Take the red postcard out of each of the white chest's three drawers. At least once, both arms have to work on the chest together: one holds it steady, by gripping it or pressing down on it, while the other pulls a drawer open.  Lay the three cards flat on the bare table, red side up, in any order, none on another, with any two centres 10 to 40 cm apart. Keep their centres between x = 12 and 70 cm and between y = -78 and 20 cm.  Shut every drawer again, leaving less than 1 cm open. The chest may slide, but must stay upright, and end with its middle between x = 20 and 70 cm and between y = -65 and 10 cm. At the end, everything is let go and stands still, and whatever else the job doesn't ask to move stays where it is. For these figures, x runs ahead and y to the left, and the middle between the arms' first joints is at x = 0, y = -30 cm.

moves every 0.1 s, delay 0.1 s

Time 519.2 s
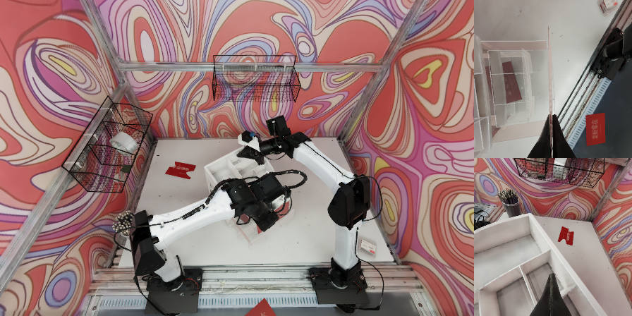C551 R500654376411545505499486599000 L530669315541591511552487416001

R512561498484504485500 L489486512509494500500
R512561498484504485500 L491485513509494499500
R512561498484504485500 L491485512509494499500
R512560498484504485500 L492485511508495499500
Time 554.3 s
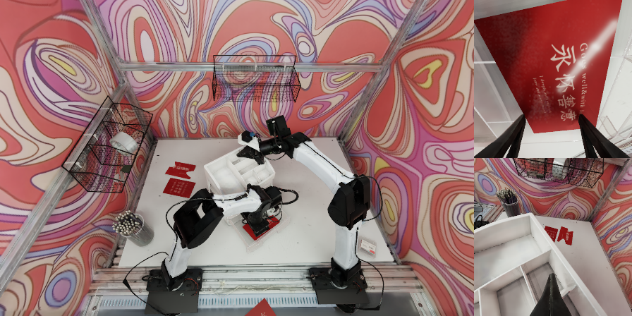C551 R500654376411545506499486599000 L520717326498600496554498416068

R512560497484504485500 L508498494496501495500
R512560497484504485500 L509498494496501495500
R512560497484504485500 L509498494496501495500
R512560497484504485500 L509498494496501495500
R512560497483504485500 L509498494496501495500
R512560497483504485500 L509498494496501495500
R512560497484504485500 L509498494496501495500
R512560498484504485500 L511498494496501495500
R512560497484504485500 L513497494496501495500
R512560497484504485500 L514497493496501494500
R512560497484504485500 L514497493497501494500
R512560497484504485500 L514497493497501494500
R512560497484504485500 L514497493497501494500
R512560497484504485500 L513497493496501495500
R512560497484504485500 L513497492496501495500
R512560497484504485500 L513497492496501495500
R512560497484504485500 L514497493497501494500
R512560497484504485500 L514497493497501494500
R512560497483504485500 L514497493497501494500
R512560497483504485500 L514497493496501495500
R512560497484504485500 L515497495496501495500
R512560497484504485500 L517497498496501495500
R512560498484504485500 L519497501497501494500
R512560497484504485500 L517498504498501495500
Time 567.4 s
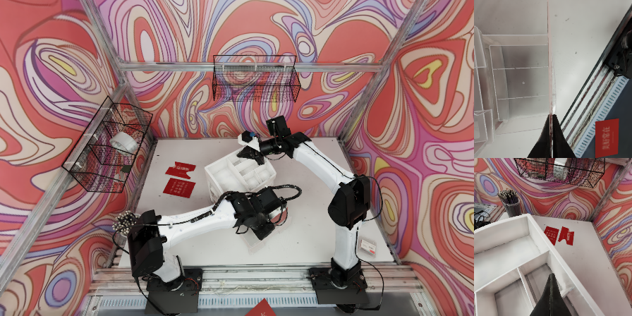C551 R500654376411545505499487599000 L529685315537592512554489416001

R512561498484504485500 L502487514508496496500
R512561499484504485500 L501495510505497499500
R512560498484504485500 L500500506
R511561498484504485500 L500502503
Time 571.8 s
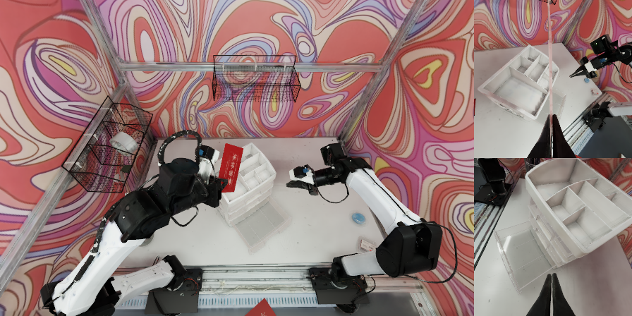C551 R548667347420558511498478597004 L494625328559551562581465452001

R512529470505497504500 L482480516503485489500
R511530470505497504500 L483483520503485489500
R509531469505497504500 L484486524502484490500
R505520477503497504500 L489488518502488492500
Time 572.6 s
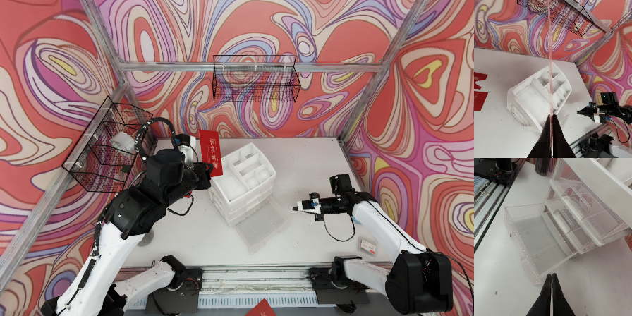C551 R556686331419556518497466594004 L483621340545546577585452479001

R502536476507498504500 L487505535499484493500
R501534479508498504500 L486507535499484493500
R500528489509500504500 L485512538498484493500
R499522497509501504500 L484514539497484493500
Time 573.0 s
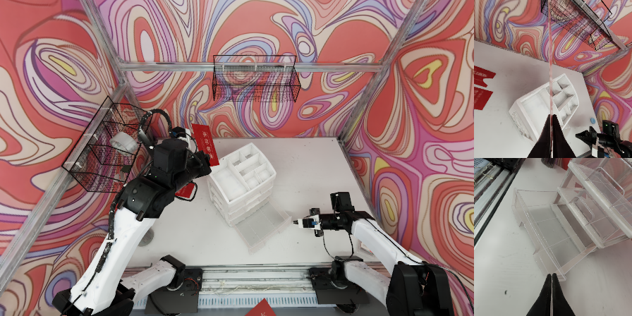C551 R557699324419555522497459591004 L479624352534548581585447495001

R499518503509502504500 L484515540498485493500
R492511506505503505500 L485518540497486493500
R486505508500504505500 L485519538498486493500
R481502510497505505500 L486520538498487493500
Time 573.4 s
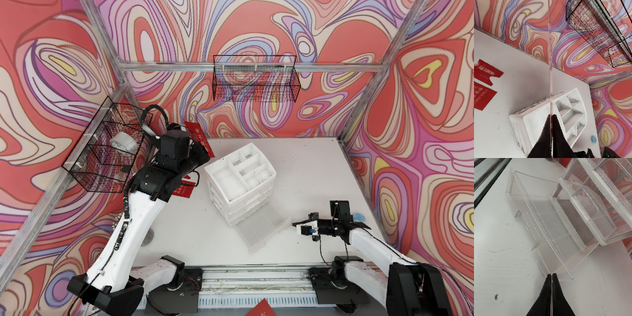C551 R557705325419551529499449586004 L474629364524551582581443513001

R485503508495505504500 L490515528499490494500
R487506509494505503500 L490516528499490494500
R486507510494504502500 L489519529499490494500
R482507511495503502500 L486524534498489494500
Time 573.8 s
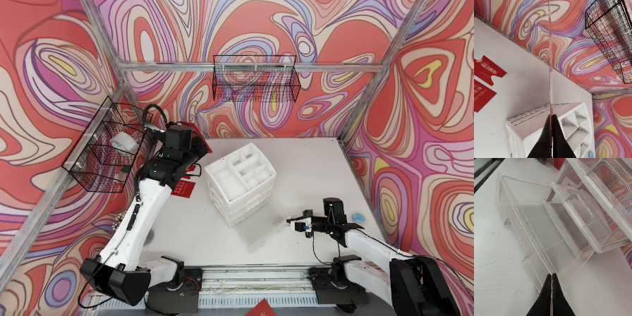C551 R551704329418548531502449586004 L470635374518554582575439524001

R486506508495503501500 L489522528498491496500
R487504514496503501500 L489523527497492496500
R486502519497503501500 L489523527498491496500
R482503523497502500500 L486527531497490495500
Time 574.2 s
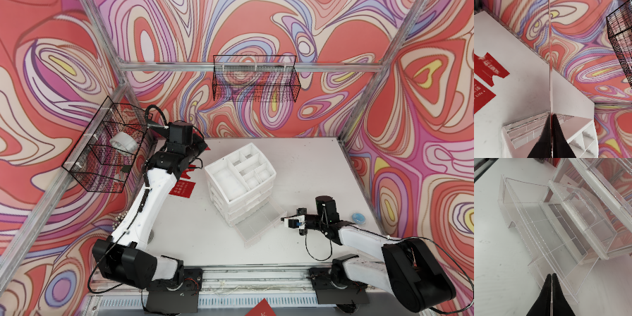C551 R546707332418549530503452588004 L466642383512558581570437534001

R486500519 L489521525499492496500
R486500520498502501500 L489521525499492496500
R485501520497502501500 L488519526500491496500
R481503523496502500500 L487524530499490495500
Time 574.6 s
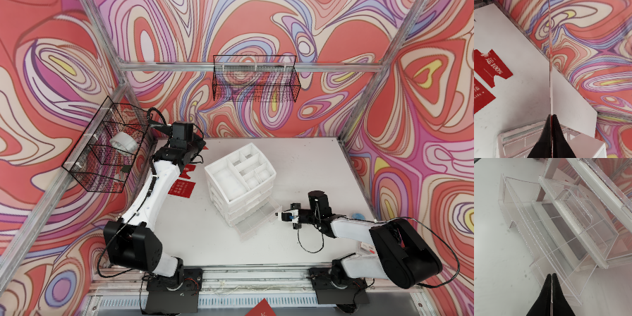C551 R541707338419550530504453588004 L462651392508562578564436544001

R485502517497502500500 L489520525500492496500
R487503516497502500500 L489517526501492496500
R488504515497501500500 L488513528502492496500
R485505518497501500500 L486518533502490495500
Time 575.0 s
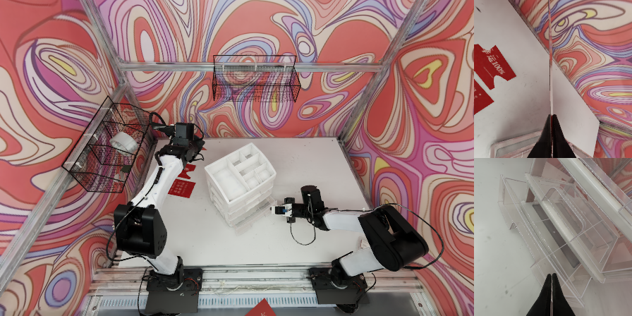C551 R536707344419550530505454589004 L459661399504566575557437552001

R488505513497501500500 L489514526502492497500
R490505510497500500500 L489516526502492496500
R491505509497500499500 L489515528503492496500
R490505510497499499500 L486517534503491496500
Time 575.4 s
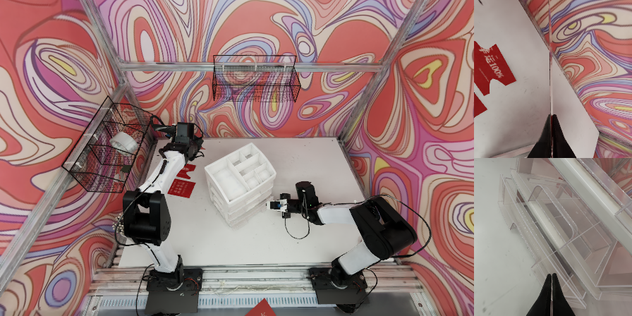C551 R532707349419550531505454589004 L455669407501568574550436558001

R492505507497500499500 L489515527503493497500
R494506505496500499500 L489517526503493497500
R495508503496500499500 L488516528504492496500
R494508505496499499500 L486519534504491496500
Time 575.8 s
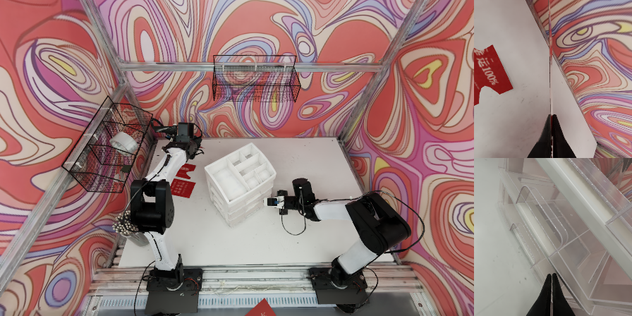C551 R530707352419550531505454588004 L452677415499569573543435562001

R495506504496499500500 L488516527503493497500
R495504504497499500500 L488519525503493497500
R496503502 L488519526504492497500
R495503502 L486522532505492496500
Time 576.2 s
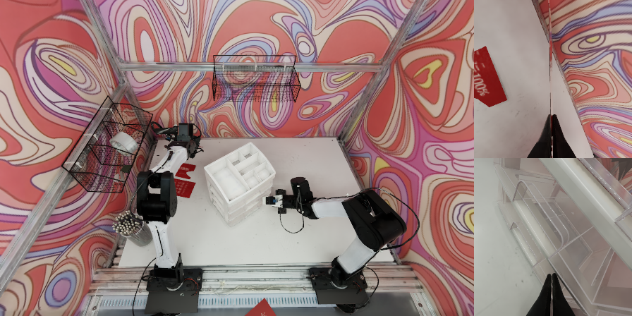C551 R529708354419551530504455589004 L448685423497569572535433565001

R496503501 L488519525504493497500
R497504499497499500500 L487522522503493497500
R498505496496498500500 L486522523503493497500
R499506493495498499500 L485525528504493497500
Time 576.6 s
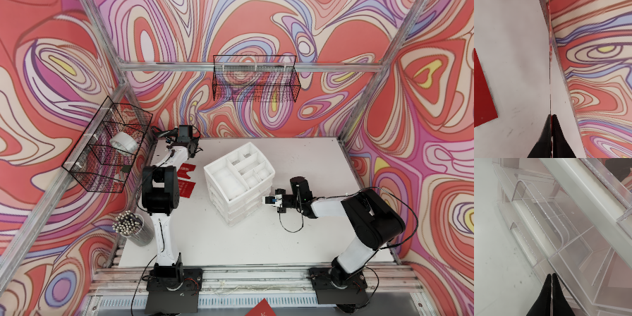C551 R529708354419551530504455589004 L444693430495569572528432567001

R499507493495498499500 L487522522503494498500
R507500482494497499515 L492521513502496500500
R516494472493496498515 L498516509
R520489466493495499508 L501511509503500502500
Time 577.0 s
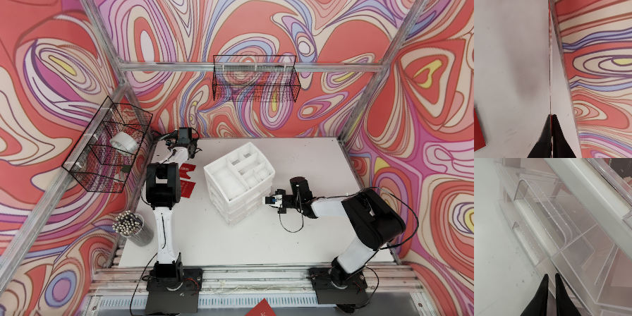C551 R529708353420553528504457590015 L441702435493569572523431569001

R524485462493495499515 L502516509
R527490458491495499515 L503521508
R525496458489495498508 L503520508500500502500
R524490464493496499516 L503513507501500502514
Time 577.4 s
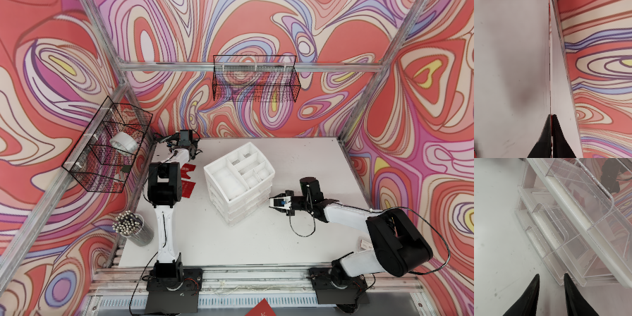C551 R536699346419551529503455589034 L441707437493569572522430568001

R523484470496497500516 L504504506502500502506
R521485475497498501508 L503498505503500502500
R514495478495498501500 L501500501503500502508
R506507481492497500500 L499504496504500502513
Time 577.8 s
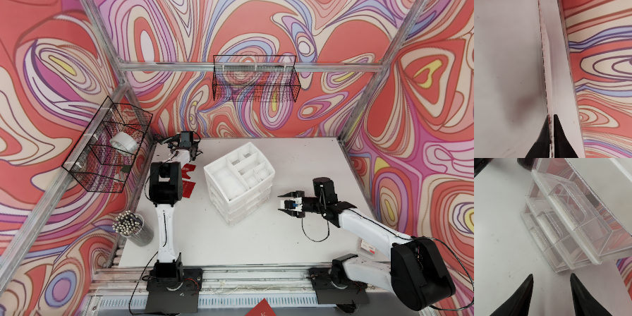C551 R543690342419549532504450587049 L441709438493569572522430568006

R502512484491497500500 L497510488503501502516
R501511486492497500500 L496515480501501502509
R501510488493497500500 L493506478502501502505
R501510488494497500500 L492492480505501502500
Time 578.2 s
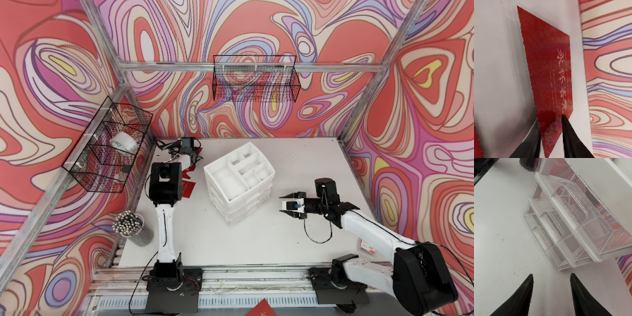C551 R544690340419550530503452588049 L440717434492570571522432569024

R501508491495498501500 L490492473502501502500
R501507493496499500500 L490494468499502502500
R500504496 L492482468498502502490
R500502499 L493469470498502502490
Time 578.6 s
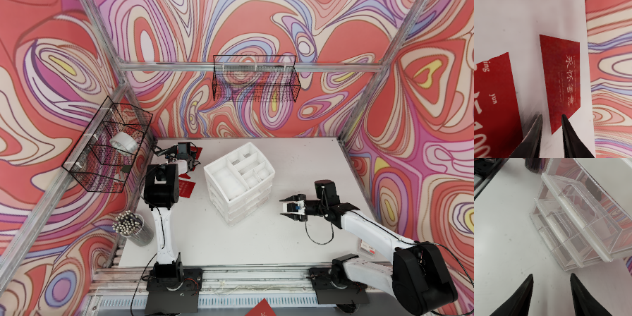C551 R544692338418551526501456590049 L437717426491570571522431569022

L495461474499502501495
L498456476500502501511
L500461475500502501511
L502471472498502502518
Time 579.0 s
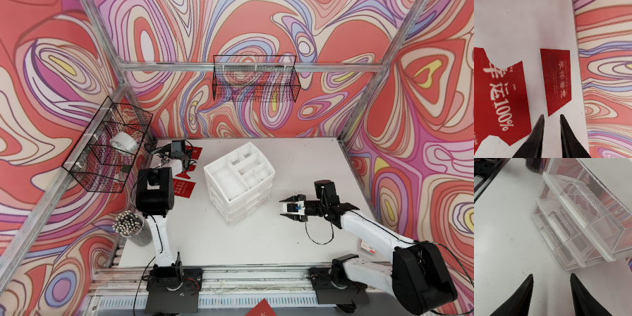C551 R544692338418552526501457590049 L434705420491569572521430569022

L503479472497503502512
L502483475496503502507
L502485479497502501512
L502487482498502501512
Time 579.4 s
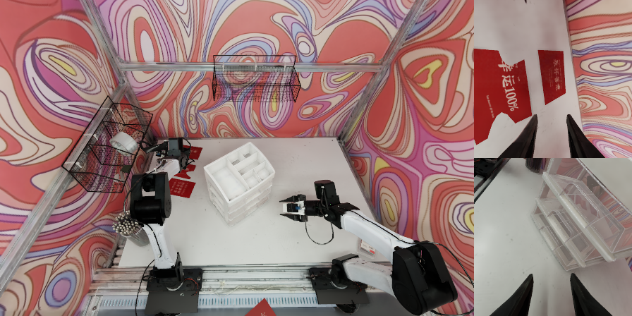C551 R544692338418552526501457590049 L434697415491569572522431569040

L502488484499502501506
L501490485
L501490486
L501490487500502502500
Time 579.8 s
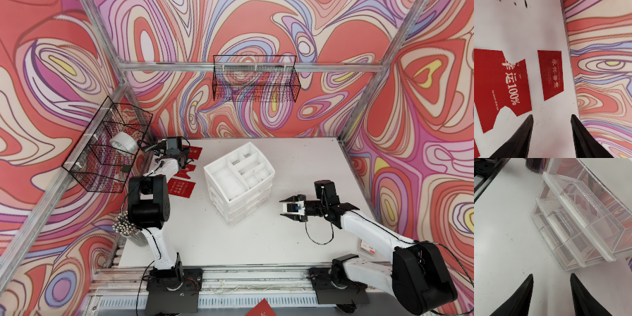C551 R544692338418552526501457590049 L434694413491569572522431569048

L501489487
L502491488
L501493490
L501495490
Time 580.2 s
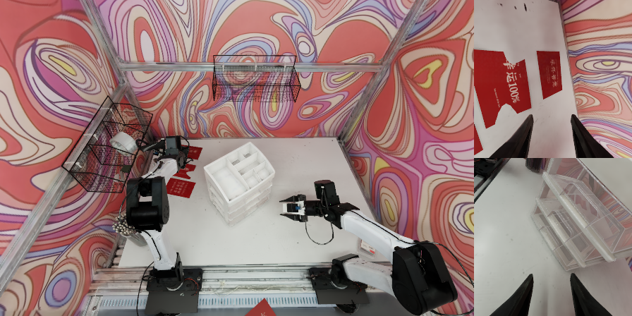C551 R544692338418552526501457590049 L434691412491568573522430568048

L501497491
L501497491
L501496491
L501496493
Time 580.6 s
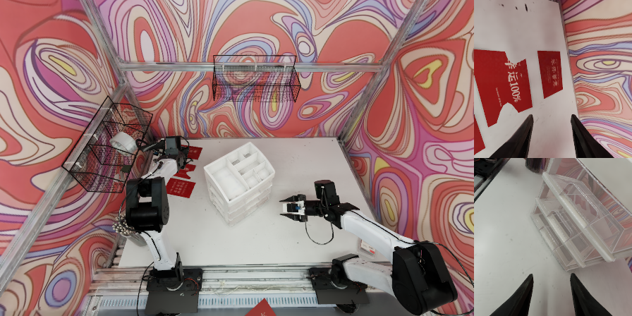C551 R544692338418551526501457590049 L434691411491569572523431568048

L501497496
hold
L501503499
L501503499
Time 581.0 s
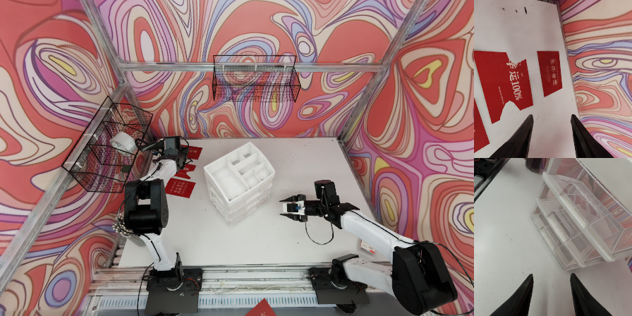C551 R544692338418551526501457590049 L435690410491568573524431568048

hold
hold
hold
hold
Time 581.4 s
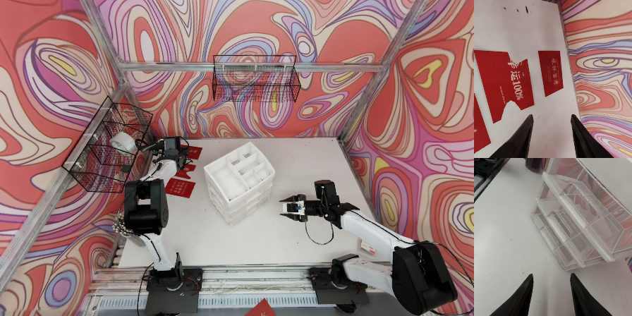C551 R544692338418551526501457590049 L435690410491568572524431568048

hold
hold
hold
hold
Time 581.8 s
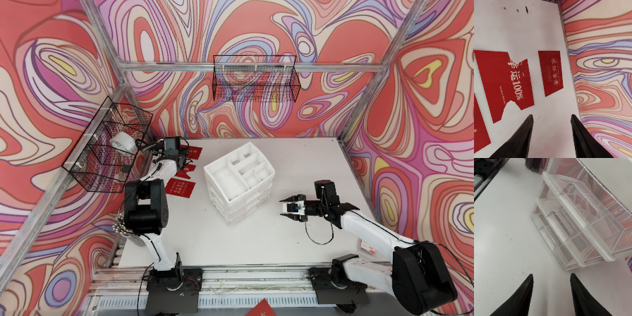C551 R544692338418552526501457590049 L435690410491568572524431568048

hold
hold
hold
hold
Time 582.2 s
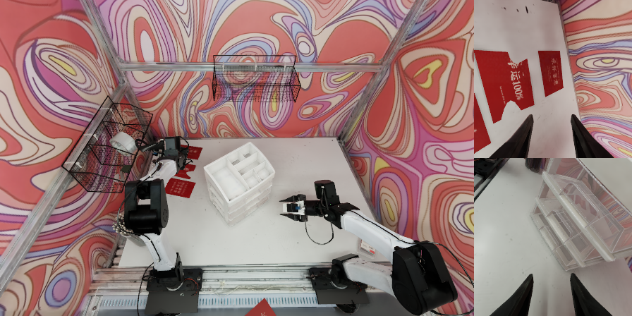C551 R544692338418552526501457590049 L435690410491568572524431568048

done
